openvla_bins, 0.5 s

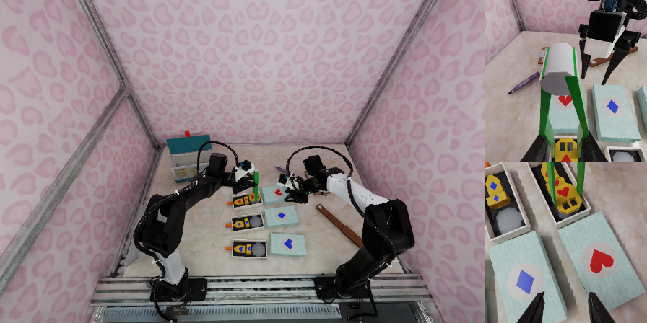R 199 150 894, -55 42 73, 25 -75 62, 40. L 45 85 866, 91 10 40, 19 76 -62, 32. Camera 893, 0 -64 -77

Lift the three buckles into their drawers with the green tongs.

128 128 128 128 128 128 110 128 129 130 128 128 128 60
